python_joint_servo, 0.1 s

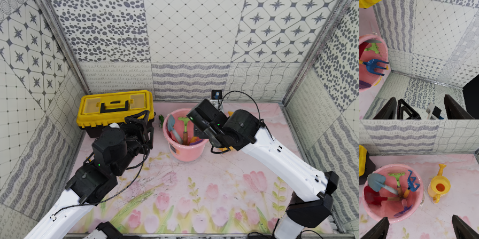R joints 52 100 118 -77 41 43, 323 -62 335, 75 -8 -66, -6 -100 5, 87. L joints -37 50 60 -19 -15 -102, 291 154 381, 92 -36 -18, 23 12 96, 67. Camera -108 56 889, 63 0 -78, 0 -100 0
right.servo_j([0.909, 1.741, 2.055, -1.343, 0.722, 0.746])
right.gripper.move(0.087)
left.servo_j([-0.645, 0.879, 1.054, -0.325, -0.259, -1.779])
left.gripper.move(0.067)

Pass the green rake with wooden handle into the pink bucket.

right.servo_j([0.914, 1.742, 2.048, -1.353, 0.740, 0.755])
right.gripper.move(0.088)
left.gripper.move(0.068)
